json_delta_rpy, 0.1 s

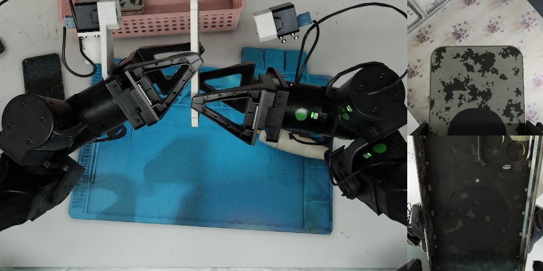R 235 -8 314, 13 99 10, 63 -1 -78, 86. L 267 5 339, 38 -87 31, -64 0 77, 70. Camera -5 -6 859, 32 0 -95, 0 -100 0

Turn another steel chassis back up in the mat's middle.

{"right": {"position": {"x": -0.6, "y": -4.6, "z": -0.2}, "rotation": {"roll": 0.0, "pitch": -0.1, "yaw": 0.2}, "grip": 1.00}, "left": {"position": {"x": 0.2, "y": 11.2, "z": -6.2}, "rotation": {"roll": 1.7, "pitch": -0.8, "yaw": -1.0}, "grip": 0.34}}
